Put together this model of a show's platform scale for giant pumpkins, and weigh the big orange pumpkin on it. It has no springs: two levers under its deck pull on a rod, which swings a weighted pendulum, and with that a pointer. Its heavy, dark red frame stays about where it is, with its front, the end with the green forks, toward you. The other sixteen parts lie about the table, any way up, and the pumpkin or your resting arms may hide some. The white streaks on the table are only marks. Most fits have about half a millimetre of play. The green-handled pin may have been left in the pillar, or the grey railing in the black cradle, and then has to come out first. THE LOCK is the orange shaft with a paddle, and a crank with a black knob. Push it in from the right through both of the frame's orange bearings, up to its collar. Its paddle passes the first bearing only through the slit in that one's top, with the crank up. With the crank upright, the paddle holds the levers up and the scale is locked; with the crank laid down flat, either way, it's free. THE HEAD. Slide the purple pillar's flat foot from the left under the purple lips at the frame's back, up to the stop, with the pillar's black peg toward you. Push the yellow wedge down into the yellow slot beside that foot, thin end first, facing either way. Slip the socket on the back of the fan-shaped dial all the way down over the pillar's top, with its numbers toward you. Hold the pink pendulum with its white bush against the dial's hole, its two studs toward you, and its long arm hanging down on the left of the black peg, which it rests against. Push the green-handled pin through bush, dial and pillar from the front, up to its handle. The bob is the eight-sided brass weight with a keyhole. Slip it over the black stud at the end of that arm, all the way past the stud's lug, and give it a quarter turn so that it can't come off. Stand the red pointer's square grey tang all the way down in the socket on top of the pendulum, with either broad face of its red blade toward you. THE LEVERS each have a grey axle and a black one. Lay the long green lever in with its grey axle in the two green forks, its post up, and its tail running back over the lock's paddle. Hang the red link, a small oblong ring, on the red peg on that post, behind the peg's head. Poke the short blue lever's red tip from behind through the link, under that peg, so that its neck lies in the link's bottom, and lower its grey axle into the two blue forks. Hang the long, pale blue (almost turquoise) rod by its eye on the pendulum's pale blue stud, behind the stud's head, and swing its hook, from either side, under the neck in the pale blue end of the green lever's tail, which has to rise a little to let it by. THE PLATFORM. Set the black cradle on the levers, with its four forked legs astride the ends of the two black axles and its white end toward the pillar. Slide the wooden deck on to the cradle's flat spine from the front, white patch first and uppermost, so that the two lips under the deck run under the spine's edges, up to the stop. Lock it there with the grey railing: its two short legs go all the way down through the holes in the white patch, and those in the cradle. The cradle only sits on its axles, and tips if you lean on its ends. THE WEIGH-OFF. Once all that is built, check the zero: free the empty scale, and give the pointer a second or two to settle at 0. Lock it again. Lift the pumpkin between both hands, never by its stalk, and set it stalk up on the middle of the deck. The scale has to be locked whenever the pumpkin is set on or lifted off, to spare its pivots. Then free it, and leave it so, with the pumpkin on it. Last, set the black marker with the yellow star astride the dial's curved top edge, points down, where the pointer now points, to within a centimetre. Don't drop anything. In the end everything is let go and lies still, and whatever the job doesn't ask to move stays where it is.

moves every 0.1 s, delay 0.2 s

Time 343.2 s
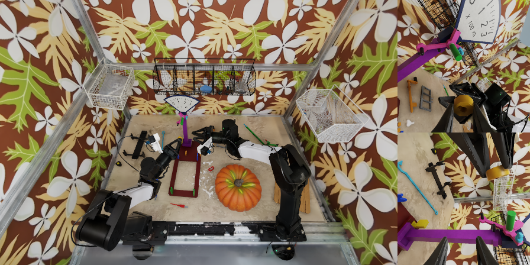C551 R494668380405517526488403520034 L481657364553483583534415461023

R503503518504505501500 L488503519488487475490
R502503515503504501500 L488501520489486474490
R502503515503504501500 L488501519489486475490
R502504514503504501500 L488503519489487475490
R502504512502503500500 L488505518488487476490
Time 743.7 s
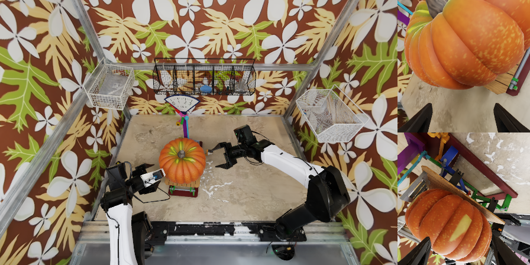C551 R519678349422562508529548417075 L453677331546559567540554426075

R500500501
hold
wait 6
R499499500
R501498502504496500460 L497497496
R502498504507493500460 L493494492
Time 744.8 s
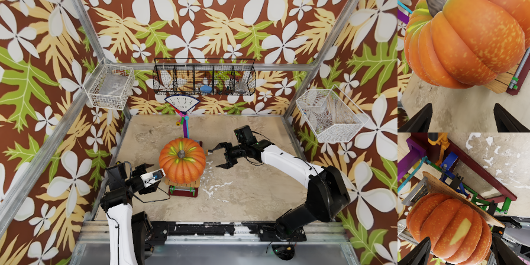C551 R520678350423563509529548417075 L453677331545559567540554426075

R504498507512489500478 L490497495501496497500
R505499508516485500500 L491502498501493495500
R504500508519482500500 L490510502502489493500
R503500508521480499500 L486515506502485491500
R501501508522480499500 L481518510503481489500
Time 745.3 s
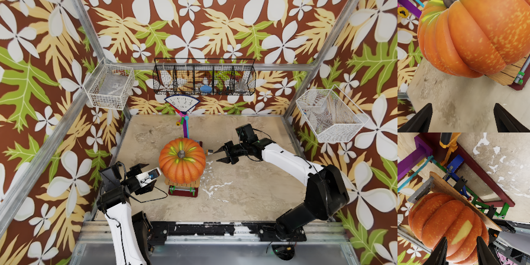C551 R523678353422562509537557427035 L448676331539557572547555431075

R501502507523480499500 L478515514504479489500
R501503507523480498500 L475514517505477489500
R501503508523480498500 L473513518505475490500
R500503509524480498500 L470514519505474490500
R500504509524481498500 L468513519506473491500
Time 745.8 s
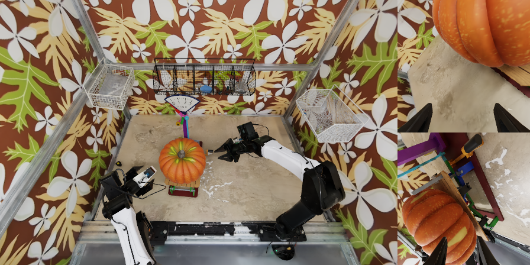C551 R524680356422562508552571453035 L441683334527552581569548446075

R499505508524481497500 L467512520506472491500
R498505509524481497500 L466511519507471492500
R498505511525481497500 L465509520507471492500
R499505512525482497500 L464510519507470492500
R499506512526482496500 L463510519507470492500
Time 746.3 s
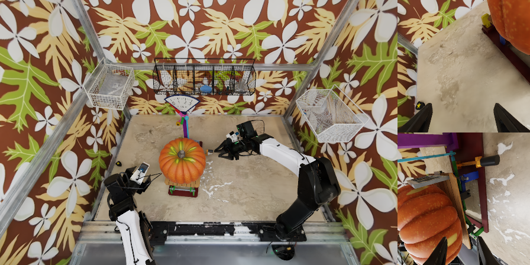C551 R524682359423563508562577484035 L431691339506548588587540472075

R499506513526483496500 L463508518509470493500
R498506515527483496500 L462506518510469493500
R498506516527484496500 L461503518511469494500
R499506516527484495500 L461500517512469495500
R499505516527484495500 L461498517513468496500
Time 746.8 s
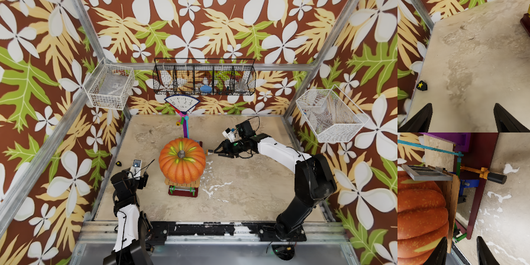C551 R525686362424564508565574516035 L421700345484551585596528501075

R499506516527484494500 L462497515514469496500
R499506516527484494500 L463495515515469496500
R498507515527483494500 L462493515515468496500
R497507513527482494500 L462490517516468496500
R497507513527482494500 L461488519516468497500
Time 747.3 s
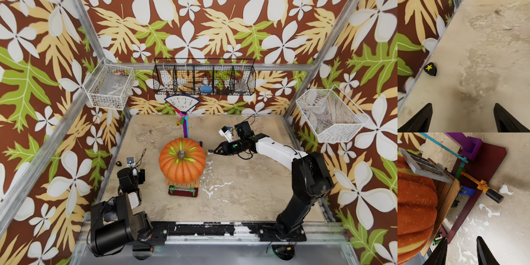C551 R525689365426566512563562547035 L411710349462554575593519533075

R497507513527483493500 L462491516515468496500
R498507513527483493500 L465496513513469495500
R499508513526483493500 L467500511512469494500
R500510512525483492500 L470502508510471495500
R500512511524483492500 L473505505508473495500
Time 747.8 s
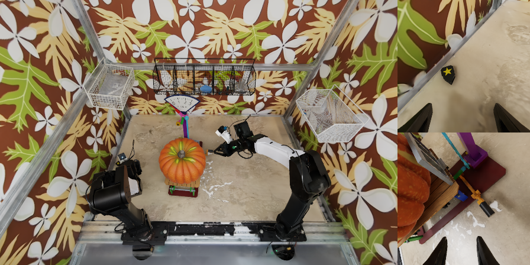C551 R525691369428568516554540574035 L399712357442551564577508564075

R500511510524483491500 L475507501506479496500
R500511510524483491500 L477511499503484498500
R500511509524483491500 L484509495501489499500
R501513509524483491500 L489505493500492500500
R501514508523483490500 L494499493501495501500
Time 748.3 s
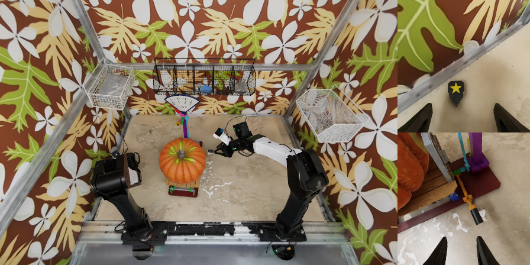C551 R526693373431569521541513590035 L391715362433551554562500578075

R502516507522483489500 L495499494501495502500
R502517505521483489500 L495499494500496502500
R502517504521483489500 L496499494500496502500
R501516503518485490500 L497499495500497502500
R500515503516487491500 L497500496
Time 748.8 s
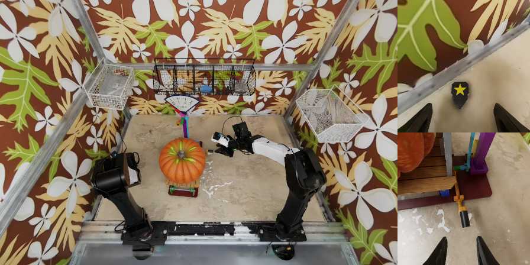C551 R527695376434571526522485596035 L390715361432551552560499580075

R497515502511491493500 L499500497
R495516500507494495500 L500501498
R493517499503496497500 L500501498
R493517499501497498500 L501502498
R493517500 L501502498
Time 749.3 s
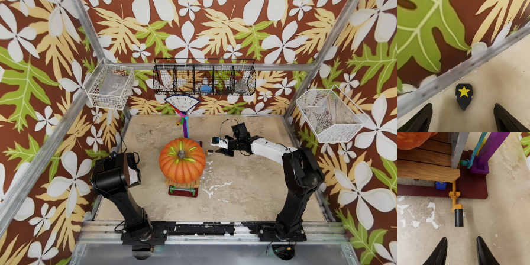C551 R526698378436571529510471595035 L389715361430549551559500581075

R494513500
R494508500
R495504499
R495504499
R495504499
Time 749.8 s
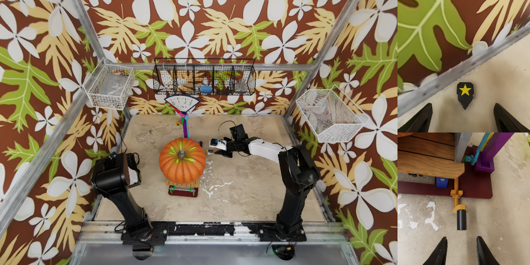C551 R526701378437572527509472596035 L389715360430550551558500581075

R496504499
R497504499
R499504499
R500503499
R500503499
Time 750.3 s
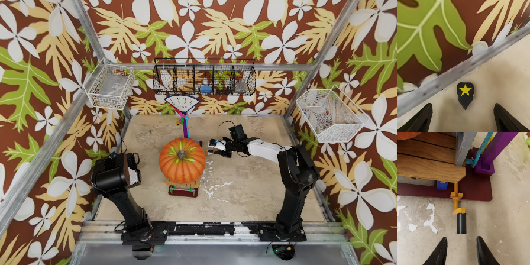C551 R524701378436572528508470595035 L389715360430550551558500581075

R500503498
R501503498
R501502498
hold
hold
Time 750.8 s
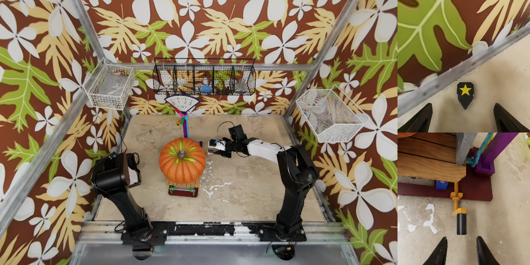C551 R524702378436572528508470595035 L389715360430550551559500581075

hold
R497505501
R494509503499500499500
R494508503
R493506505
R493500508
R493496510
R491495511
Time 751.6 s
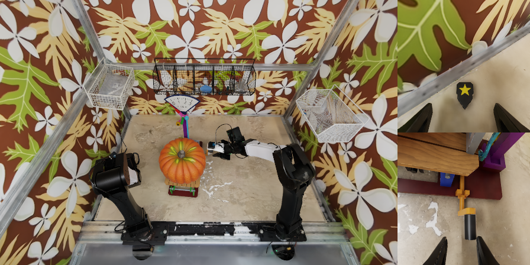C551 R523708377438574525507473596035 L389715360430550551559500581075

R490495510
R491493510
R492494510
R491495511
R492494510
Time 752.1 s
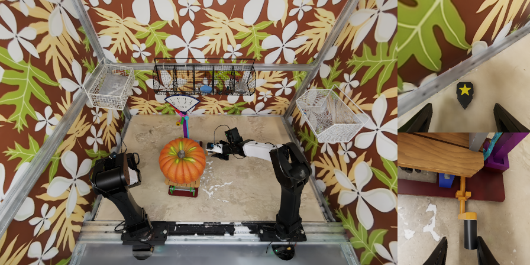C551 R522710378438574525506473596035 L389715360430550551559500581075

R493493509
R495491508
R496490509
R496490508
R496490508
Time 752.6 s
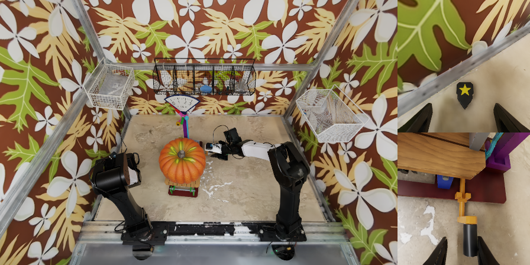C551 R521711378438574525506472596035 L389715360430550551559500581075

R497492507
R498495504
R499498502
hold
hold
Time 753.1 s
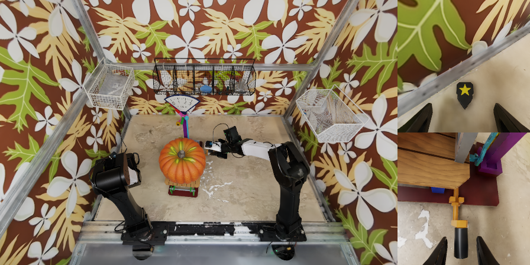C551 R520708380437573527508471595035 L389715360430550551559500581075

R500501500499500500495
R500501499499500500495
R500501499499500500495
R501501499499499500495
R501501499499499500495
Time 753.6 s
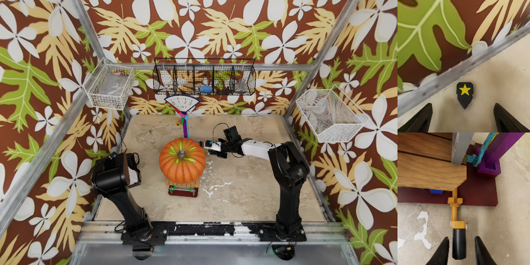C551 R520708381437573527508471595030 L389715360430550551559500581075

R501501499499499500495
R501501498499499500495
R501501498499499500495
R500500498500499500495
R500500499500499500495
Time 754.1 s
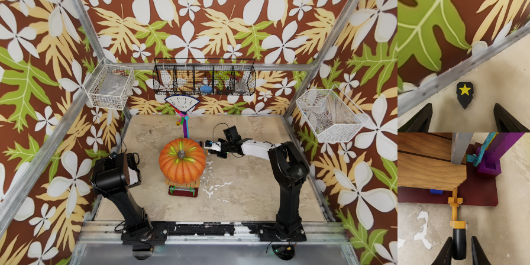C551 R520708381437573527508472596021 L389715360430550551559500581075

R499500499500499500495
R500499500500500500495
R499499500501500500495
R500499500501500500495
R500499500501500500495
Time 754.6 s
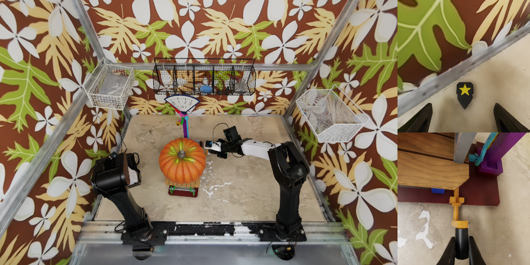C551 R520708380437573526508472596015 L389715360430550551559500581075

R500499501500500500509
hold
hold
hold
R500500504498500500500
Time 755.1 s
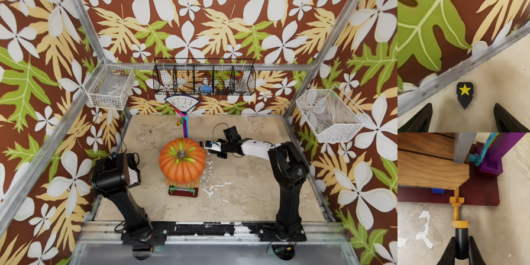C551 R520708380437573526508472596015 L389715360430550551559500581075

R500500508495501501500
R500501510492500501500
R499502508490500502500
R499503506489499502500
R499503504489499502500
R498503503489499502500
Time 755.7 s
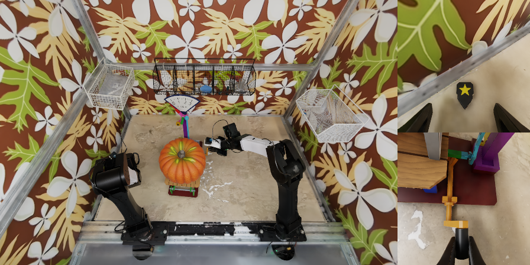C551 R520709384438575521508479597015 L389715360430550551559500581075

R499503503489499502500
R498503503489499502500
R498504503489500503500
R498504503489500503500
R498504502489500503500
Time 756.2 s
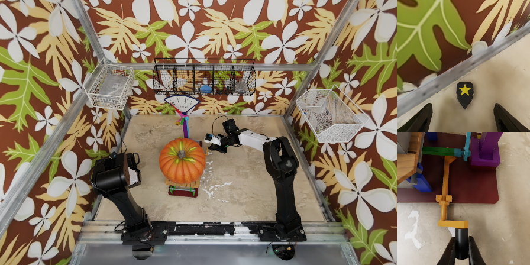C551 R520711387437577511508492599015 L389715360430550551559500581075

R498504502489500503500
R498505502489500503500
R498505502489500503500
R498505501489500503500
R498505501489500503500
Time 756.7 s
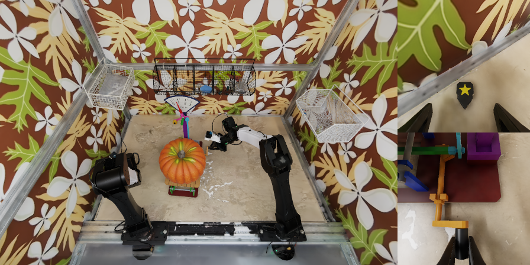C551 R520714389437577502508504600015 L389715360430550551559500581075

R498505501489500503500
R498506500489500503500
R498507500490500503500
R498506500491500503500
R498506499491500503500
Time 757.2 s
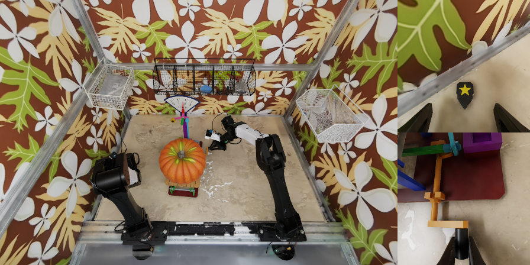C551 R520717390436576492508517598015 L389715360430550551559500581075

R498503499494500503500
R498501499496500503500
R498499499498500502500
R498499500498500502500
R498500499498500502500
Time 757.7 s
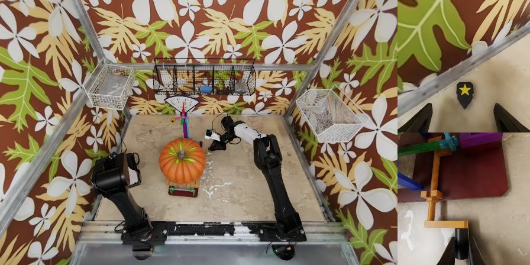C551 R520719390435575487508523597015 L389715360430550551559500581075

R498500499498500502500
R498500499
R498500499
R498499500
hold
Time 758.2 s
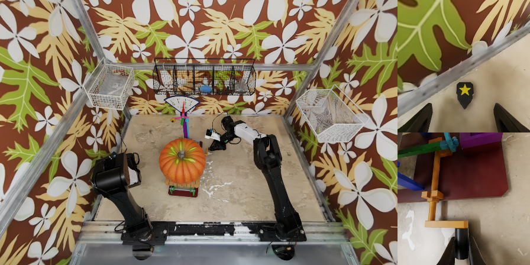C551 R520719390435575486508525597015 L389715360430550551559500581075

hold
hold
hold
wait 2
R500499500501500501514
R500500500501500501508
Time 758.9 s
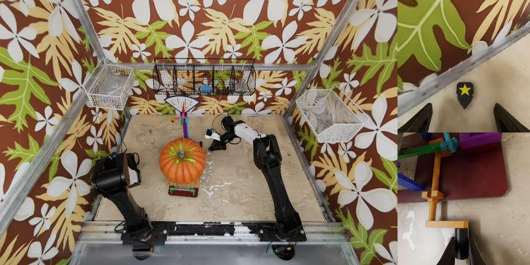C551 R520719390434574486508525596015 L389715360430550551559500581075

hold
R503502497
R503503496498500497500
R503503495498500497500
R504503496498501498500
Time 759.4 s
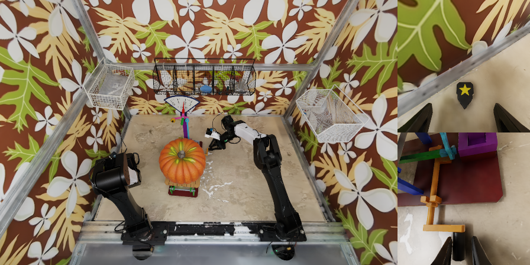C551 R519718391432572487507523597024 L389715360430550551559500581075

R504503497
R503502498
hold
hold
R502499500
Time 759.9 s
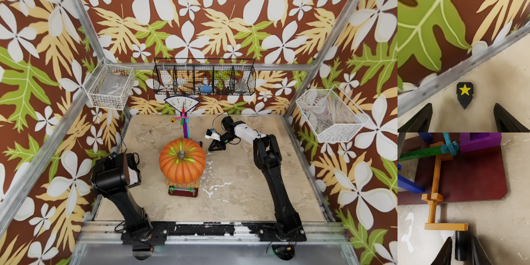C551 R520719390432572486507525597024 L389715360430550551559500581075

R502499500
hold
hold
hold
hold
R506493502 L499500501499500498461
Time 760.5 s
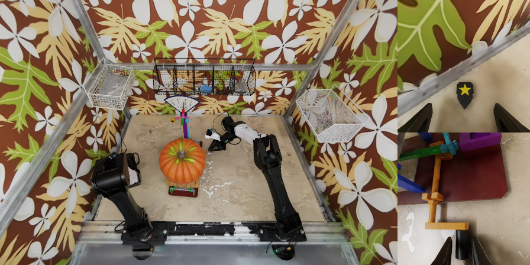C551 R520719390433573486508525596024 L389715360430550551559500581075

R511488502 L498499502498500496461
R514482502 L497498503497500495479
R517477505 L497494507498501494500
R515471506503498502500 L498493509499501494500
R512468507504498502500 L498495508498501493500
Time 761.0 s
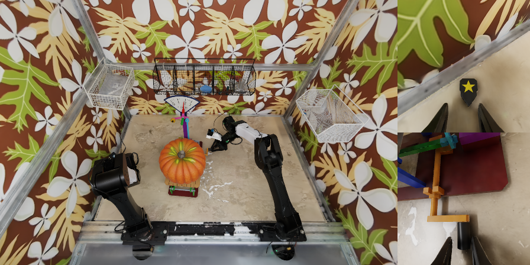C551 R524718389435574485510528595024 L388716359432555548558501581036

R512460507504497503500 L499497507497501493500
R512456507504497503500 L499496506497501493500
R510462506504497503500 L500495505498501495500
R510465503503498503500 L498497506499501496500
R509469501502498503500 L497498507500501497500
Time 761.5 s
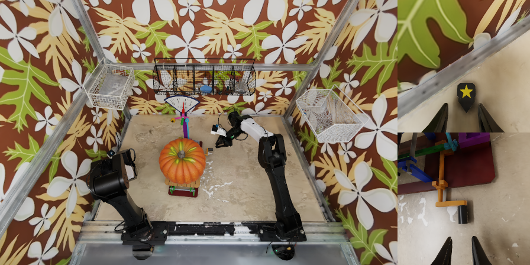C551 R530709392435575486510526596024 L388716361436562546559501581036

R508471502502498503500 L495498509
R506473503503498504500 L496498509
R503480502503498504500 L495502509
R500485501503498504500 L494505509
R497486502503497504500 L492506510
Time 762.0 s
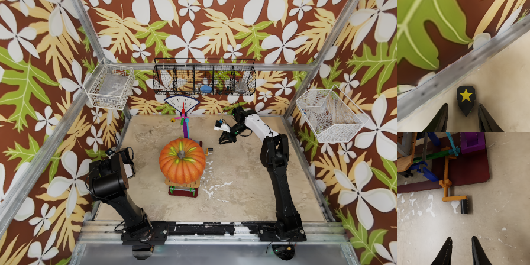C551 R534703392436575486510527596024 L387716361438564546559500580036

R497486503503498504500 L492504511
R496486503504498504500 L492501513
R496489503503498504500 L492500513503501501500
R497490503503498504500 L493499513503501501500
R497490503503499503500 L495499510502501501500
